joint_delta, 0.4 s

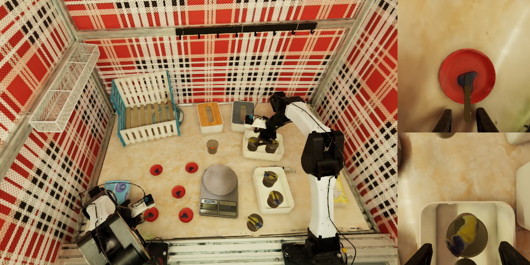R joints 8 133 119 -71 -26 -74, 465 -171 93, 3 45 -89, 99 -13 -3, 71. L joints 42 65 23 -54 23 104, 124 326 22, 20 -35 -91, -87 -50 1, 25. Camera -128 67 885, 62 3 -79, 1 -100 -3

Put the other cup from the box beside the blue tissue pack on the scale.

R502499498512496506501 L496499487510496501501
